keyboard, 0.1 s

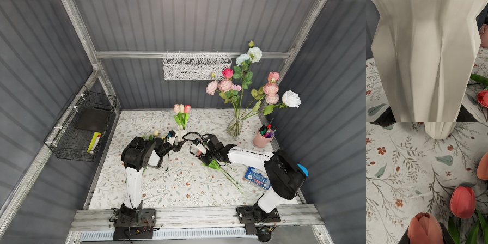R 110 827 413, -41 85 33, 65 2 76, 26. L -12 808 533, 75 10 65, 65 -2 -76, 61. Camera 887, 0 77 64, 100 0 0

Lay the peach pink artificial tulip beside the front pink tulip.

R> d1 f10 x5 L> x6
